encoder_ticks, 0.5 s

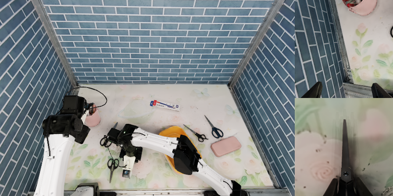R joints 67 148 136 -83 -5 -105, 174 135 26, -15 -3 -99, 15 99 -6, 23. L joints 2 64 77 -79 -24 26, 220 382 263, 36 42 -83, -22 -83 -52, 70. Camera -118 78 887, 64 -2 -77, -1 -100 2
2809,3731,3593,1106,1986,849,23,2072,2773,2924,1152,1769,2340,70

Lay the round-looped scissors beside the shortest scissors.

2830,3719,3577,1118,1964,799,19,2072,2773,2924,1151,1769,2340,71
